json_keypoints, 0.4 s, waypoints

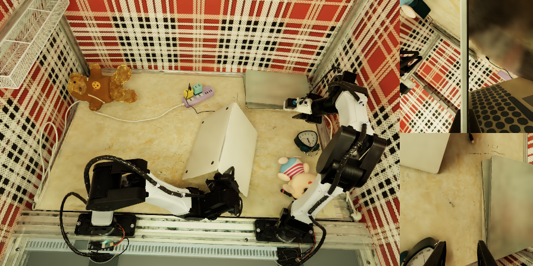R 401 -366 173, 41 39 -83, 91 -6 42, 34. L 177 -115 119, 86 -42 -30, 17 78 -60, 5. Camera -161 3 892, 53 -1 -85, 3 -100 3
{"right": {"points": [352.2, -412.2, 272.8, 376.6, -364.3, 162.2, 425.1, -367.3, 184.6]}, "left": {"points": [74.1, -65.1, 154.3, 179.1, -105.9, 111.2, 174.9, -125.1, 126.0]}}

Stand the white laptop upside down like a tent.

{"right": {"points": [352.3, -412.2, 272.9, 376.7, -364.3, 162.3, 425.2, -367.3, 184.7]}, "left": {"points": [74.8, -63.3, 152.1, 179.1, -105.6, 109.2, 175.6, -121.4, 121.0]}}
